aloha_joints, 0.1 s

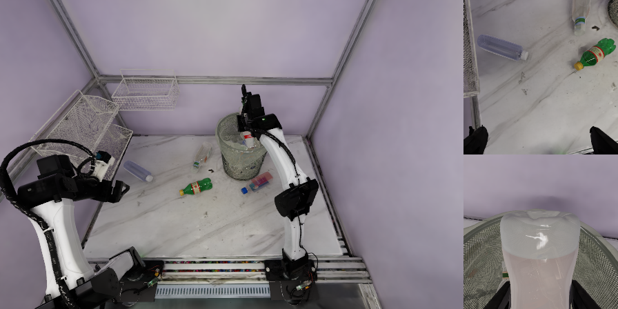R joints 20 117 133 -53 13 5, 521 -137 327, 79 6 -61, 13 -99 7, 53. L joints 28 62 85 -84 24 36, 215 344 294, 57 -14 -81, -24 -97 0, 92. Camera -122 -56 880, 63 -2 -77, -1 -100 2
[0.497, 1.078, 1.480, -1.467, 0.417, 0.626, 1.00, 0.353, 2.037, 2.319, -0.927, 0.232, 0.079, 0.57]

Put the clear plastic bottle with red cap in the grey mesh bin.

[0.497, 1.078, 1.480, -1.467, 0.417, 0.626, 1.00, 0.343, 2.106, 2.350, -0.988, 0.123, 0.269, 0.51]
